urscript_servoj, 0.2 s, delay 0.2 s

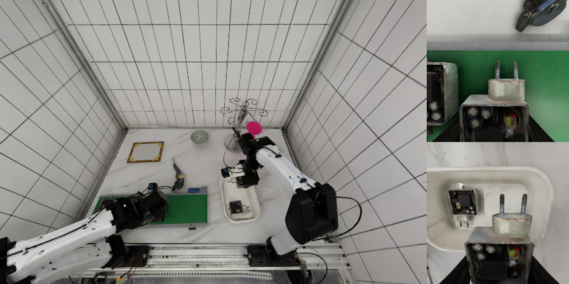R joints 17 94 78 -75 -6 -79, 273 -204 142, -3 10 -99, 99 10 -2, 59. L joints -51 60 34 -52 -17 -51, 157 188 78, 36 2 -93, 2 -100 -1, 59. Camera -54 -65 800, 65 0 -76, 0 -100 0
servoj([0.2935, 1.6410, 1.3685, -1.3033, -0.1063, -1.3748]) # right
rq_move(95) # right
servoj([-0.8854, 1.0431, 0.5974, -0.9039, -0.2974, -0.8857]) # left
rq_move(95) # left

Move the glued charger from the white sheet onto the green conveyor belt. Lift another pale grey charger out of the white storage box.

rq_move(132) # right
servoj([-0.8843, 1.0588, 0.5980, -0.8875, -0.2970, -0.8884]) # left
rq_move(131) # left
